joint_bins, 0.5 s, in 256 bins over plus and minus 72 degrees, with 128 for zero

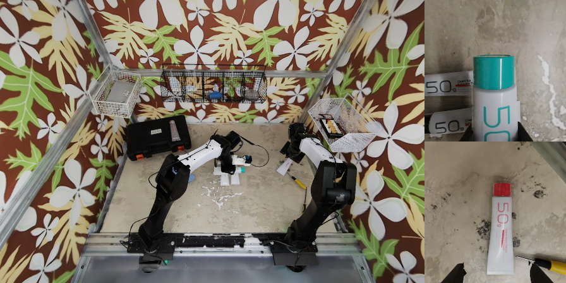R joints -6 103 77 -45 12 34, 398 -379 109, 30 -24 -92, -67 -75 -2, 59. L joints -44 126 109 -60 16 46, 318 -56 97, -3 -34 -94, -100 3 2, 35. Camera -126 51 886, 63 -1 -78, 0 -100 1

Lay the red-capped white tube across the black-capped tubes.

128 128 128 128 128 127 162 128 128 128 129 128 128 83
